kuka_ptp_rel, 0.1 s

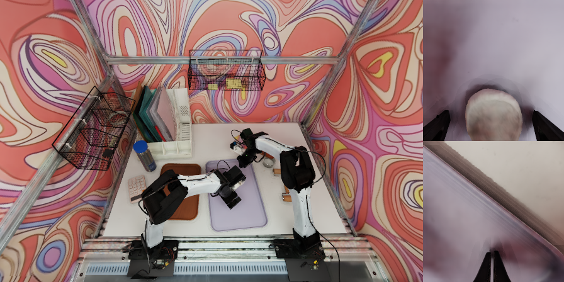R joints 22 129 98 -55 -13 -19, 403 -106 17, 1 24 -97, 66 -73 -17, 4. L joints -55 109 68 -33 0 1, 230 -23 16, 17 -23 -96, -82 -58 0, 91. Camera -128 59 870, 64 0 -77, 0 -100 -1

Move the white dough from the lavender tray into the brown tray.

R: GRIP(4.3)
L: GRIP(85.3)
